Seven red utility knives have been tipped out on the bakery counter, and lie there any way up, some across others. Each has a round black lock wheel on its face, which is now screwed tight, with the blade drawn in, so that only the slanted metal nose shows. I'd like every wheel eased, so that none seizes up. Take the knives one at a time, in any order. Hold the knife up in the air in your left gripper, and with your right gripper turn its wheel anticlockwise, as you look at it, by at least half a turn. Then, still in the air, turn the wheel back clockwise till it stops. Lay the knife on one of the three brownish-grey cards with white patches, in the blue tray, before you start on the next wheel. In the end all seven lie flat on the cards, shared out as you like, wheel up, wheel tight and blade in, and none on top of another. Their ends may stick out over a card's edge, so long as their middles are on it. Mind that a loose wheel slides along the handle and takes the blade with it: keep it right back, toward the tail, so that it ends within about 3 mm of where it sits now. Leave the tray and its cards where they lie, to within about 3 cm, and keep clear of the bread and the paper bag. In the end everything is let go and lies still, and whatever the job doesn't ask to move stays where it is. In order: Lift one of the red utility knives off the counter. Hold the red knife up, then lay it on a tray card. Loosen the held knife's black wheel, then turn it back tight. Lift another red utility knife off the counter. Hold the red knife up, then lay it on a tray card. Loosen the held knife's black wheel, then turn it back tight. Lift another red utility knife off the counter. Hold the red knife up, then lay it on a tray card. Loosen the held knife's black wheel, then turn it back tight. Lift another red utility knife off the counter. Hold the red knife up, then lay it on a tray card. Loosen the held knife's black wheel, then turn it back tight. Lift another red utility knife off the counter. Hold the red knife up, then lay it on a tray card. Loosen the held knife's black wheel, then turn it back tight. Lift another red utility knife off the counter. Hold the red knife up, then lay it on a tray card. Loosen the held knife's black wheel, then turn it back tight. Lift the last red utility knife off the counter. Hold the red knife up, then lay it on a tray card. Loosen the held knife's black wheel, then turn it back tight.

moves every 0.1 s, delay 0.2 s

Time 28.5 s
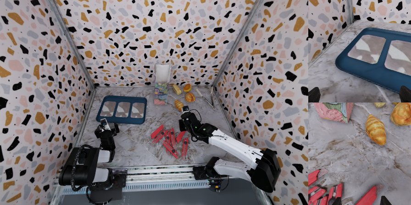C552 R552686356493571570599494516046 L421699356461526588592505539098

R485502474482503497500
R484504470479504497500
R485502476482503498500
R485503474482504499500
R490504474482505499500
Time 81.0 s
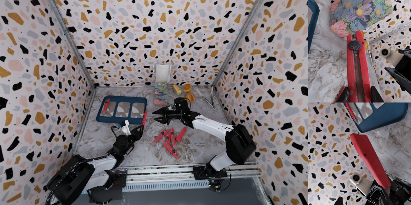C552 R502673357411542516527579446043 L485686347553513584558422476028

R513518495490506476500 L504505498515497535490
R509516498490506478500 L507507498507492529490
R507519499489506479500 L506507500504487527490
R504526500487506478500 L502510502502484528490
R503529500486507478500 L498513502500482530490
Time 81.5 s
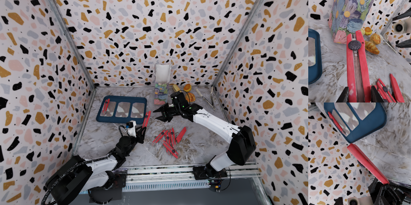C552 R504669357423561519539569439043 L489685345548516586583461461028

R502528501486507478500 L495516503499482531490
R502527500486508479500 L494519502498483533490
R503526501487508479500 L493521501497485534490
R503526499487509478500 L493520500496487534490
R503526499487509478500 L493518499496488535490
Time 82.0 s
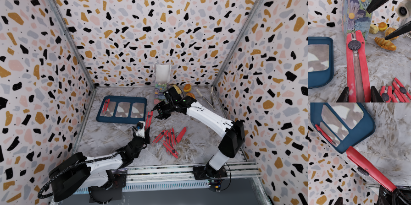C552 R501670359436575516547554431043 L493685345529524593596490473028

R503526499487508478500 L493518498496490535490
R505527499487508477500 L492519496496492536490
R506527498487508476500 L491519496495493537490
R506536496489507480500 L490517496496494529490
R506542494491505484500 L489515497497495521490
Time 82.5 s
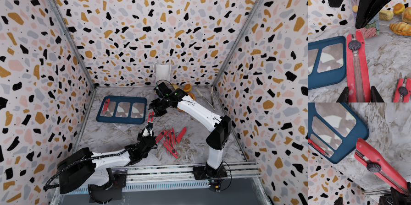C552 R497670361451586513550541424043 L496686345512533594595523480028

R507545494492504487500 L486514497498495514490
R505544497493504489500 L488513498498496511490
R503543498494503491500 L490511498498497509490
R501540499495503492500 L492511498498497508490
R500537499495502493500 L493509498498498507490
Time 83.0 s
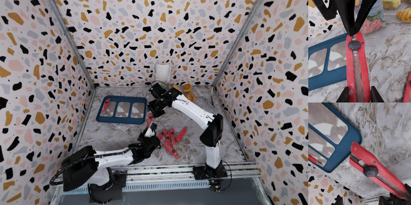C552 R497676361458590511551534421043 L495688344505535594592534482028

R500535500496502493500 L496506498499498504490
R500536500496502493500 L498501499
R501537499495502492500
R502535498495502492500
R503532498495502493500
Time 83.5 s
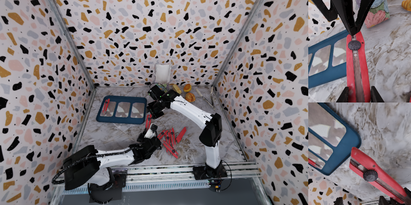C552 R495679361458590511551534421043 L493690344501537593590540483028

R504529497495503493500
R505528497495503493500
R505527497495502493500
R506527497495502493500
R505524497496502493500
